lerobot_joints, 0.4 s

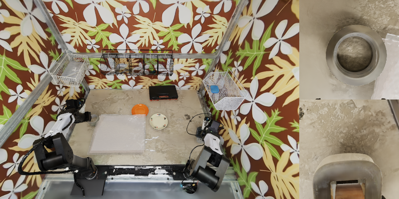R joints -34 71 31 -18 -8 -15, 255 -439 63, 50 -17 -85, -28 -96 2, 54. L joints 18 84 59 -39 3 6, 331 409 126, 41 9 -91, 20 -98 -1, 53. Camera -114 -62 906, 63 1 -78, 1 -100 0
{"right_j1.pos": -33.6, "right_j2.pos": 70.8, "right_j3.pos": 31.5, "right_j4.pos": -18.5, "right_j5.pos": -7.6, "right_j6.pos": -14.9, "right_grip.pos": 57, "left_j1.pos": 18.3, "left_j2.pos": 84.3, "left_j3.pos": 59.5, "left_j4.pos": -39.0, "left_j5.pos": 3.2, "left_j6.pos": 6.4, "left_grip.pos": 56}

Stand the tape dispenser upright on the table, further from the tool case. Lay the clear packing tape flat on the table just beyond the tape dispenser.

{"right_j1.pos": -34.8, "right_j2.pos": 73.1, "right_j3.pos": 29.9, "right_j4.pos": -16.5, "right_j5.pos": -10.4, "right_j6.pos": -17.7, "right_grip.pos": 14, "left_j1.pos": 19.2, "left_j2.pos": 83.9, "left_j3.pos": 61.0, "left_j4.pos": -38.5, "left_j5.pos": 3.8, "left_j6.pos": 5.7, "left_grip.pos": 56}
